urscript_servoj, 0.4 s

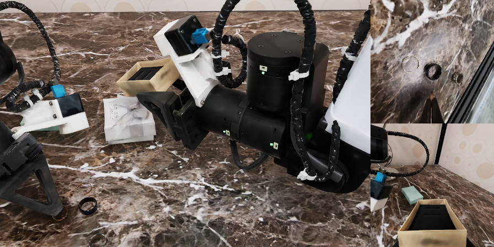R joints 53 109 27 75 2 -12, 266 46 110, 61 78 -11, 78 -59 21, 46. L joints -14 80 32 -47 35 29, 139 174 27, -19 -55 -81, -59 -60 54, 2. Camera -146 9 397, 76 0 -65, 0 -100 -1
servoj([0.9319, 1.8964, 0.4748, 1.3124, 0.0311, -0.2117]) # right
rq_move(132) # right
servoj([-0.2413, 1.4014, 0.5552, -0.8130, 0.6151, 0.5015]) # left
rq_move(250) # left

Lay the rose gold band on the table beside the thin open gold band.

rq_move(138) # right
servoj([-0.2378, 1.4007, 0.5393, -0.8075, 0.6184, 0.5027]) # left
rq_move(255) # left
